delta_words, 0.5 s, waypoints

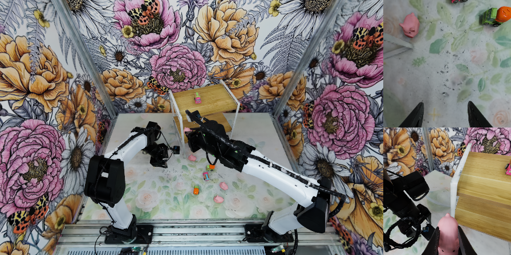R -5 554 440, -55 40 73, 80 2 60, 23. L -125 783 431, 39 92 -1, 0 -1 -100, 51. Camera 893, 1 77 64, 100 -1 0

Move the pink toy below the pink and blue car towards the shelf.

R right 31 up 46 away 61 tipnear 1 cw 16 tipright 1 close 6 L right 82 down 3 near 62 cw 11 tipright 6 open 1
